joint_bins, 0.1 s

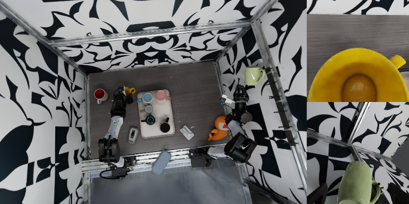R joints -39 103 48 81 -36 -103, 414 -516 306, 94 0 35, -31 48 82, 93. L joints -7 112 69 3 1 -5, 515 231 77, 73 -12 -67, -10 -99 8, 82. Camera 232 55 1088, 19 -3 -98, -12 -99 1

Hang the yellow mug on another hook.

131 117 121 118 123 145 255 123 122 138 110 137 115 171
